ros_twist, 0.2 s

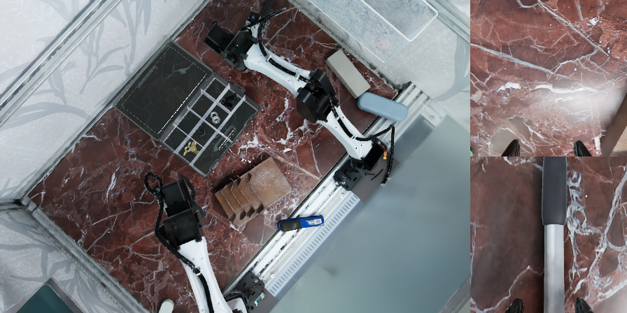R 539 -339 39, 18 -51 -84, -94 -34 0, 37. L 307 200 165, 12 19 -97, -5 -98 -20, 39. Camera 265 17 1157, 5 -5 -100, -74 -67 0

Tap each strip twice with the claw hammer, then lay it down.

right_twist: {linear: {x: 0.000, y: 0.000, z: -0.002}, angular: {x: -0.01, y: 0.01, z: 0.00}}
right_gripper: {position: 0.037}
left_twist: {linear: {x: 0.002, y: 0.001, z: 0.000}, angular: {x: 0.00, y: 0.00, z: 0.00}}
left_gripper: {position: 0.040}
